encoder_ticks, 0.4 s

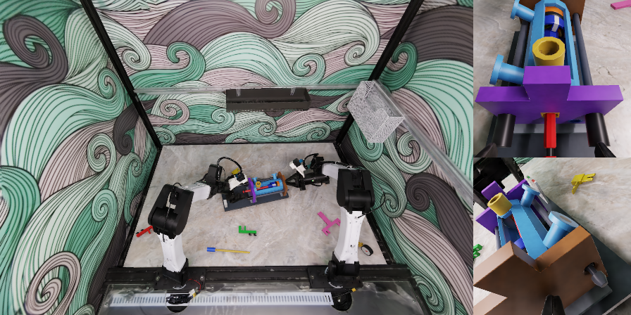R joints -4 129 85 -49 -70 -63, 409 -174 69, 5 94 -35, 86 -22 -46, 0. L joints -19 110 58 2 46 41, 365 45 74, 18 -84 -52, -98 -21 -1, 78. Camera -114 61 905, 64 1 -77, -1 -100 -2
2006,3517,3014,1494,1257,1335,0,1830,3300,2709,2074,2577,2514,78

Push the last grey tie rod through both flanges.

1988,3532,3041,1432,1255,1282,0,1847,3291,2692,2054,2580,2538,78
